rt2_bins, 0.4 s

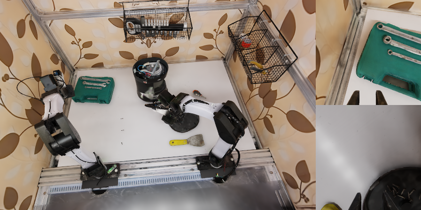R 239 -72 69, 11 19 -98, 84 -55 -2, 26. L 424 474 173, 69 13 -71, 18 -98 -1, 19. Camera -190 -1 956, 52 -2 -86, -8 -100 -2

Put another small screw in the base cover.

0 126 174 126 130 126 152 183 128 128 128 128 128 128 204
